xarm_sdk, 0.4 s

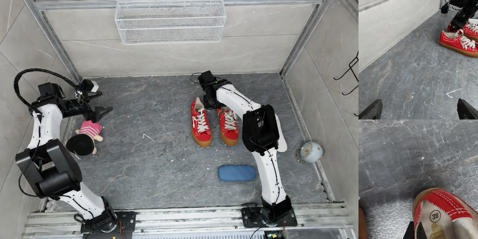R 505 -159 51, 37 -23 -90, -6 -97 23, 4. L 411 322 227, 53 -73 -42, -82 -57 -4, 89. Camera -102 36 900, 53 -1 -85, -3 -100 -1
right.set_servo_cartesian([505.5, -158.6, 50.8, 165.9, -22.1, 1.8])
right.set_gripper_position(37)
left.set_servo_cartesian([410.5, 322.1, 226.6, -174.6, -65.1, -59.9])
left.set_gripper_position(804)

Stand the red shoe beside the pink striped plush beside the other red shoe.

right.set_servo_cartesian([511.2, -165.5, 43.0, 163.6, -23.4, 2.2])
right.set_gripper_position(0)
left.set_servo_cartesian([410.2, 322.0, 226.6, -174.7, -65.1, -59.9])
left.set_gripper_position(806)
